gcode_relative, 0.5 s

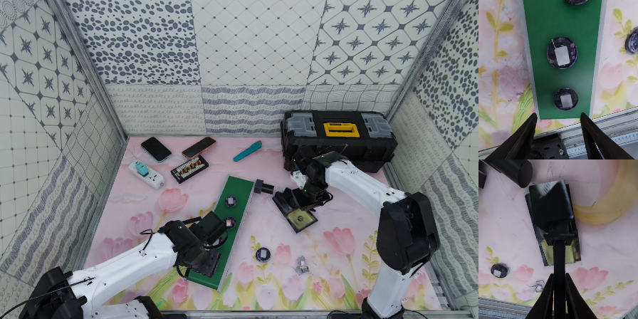R 334 -162 99, 6 2 -100, 32 -95 0, 14. L 157 164 86, 15 -6 -99, -35 -94 0, 60. Camera -111 59 887, 64 0 -77, 0 -100 0

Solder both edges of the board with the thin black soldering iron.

T1 G91 G1 X0.4 Y-0.3 Z-0.2 A0.0 B0.3 C0.0 S34.4
T2 G91 G1 X0.0 Y0.0 Z0.0 A0.0 B0.0 C0.0 S59.4
